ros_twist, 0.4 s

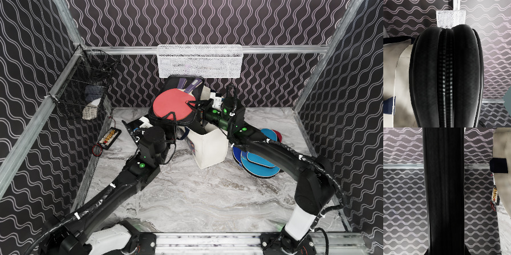R 414 74 357, 57 82 -2, -2 -1 -100, 15. L 357 135 358, 98 -20 -3, 3 -3 100, 15. Camera -137 62 892, 63 0 -77, 0 -100 0

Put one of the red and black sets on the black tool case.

right_twist: {linear: {x: 0.003, y: -0.002, z: 0.001}, angular: {x: 0.00, y: 0.00, z: 0.00}}
right_gripper: {position: 0.009}
left_twist: {linear: {x: 0.001, y: -0.001, z: -0.001}, angular: {x: 0.00, y: -0.01, z: 0.00}}
left_gripper: {position: 0.000}
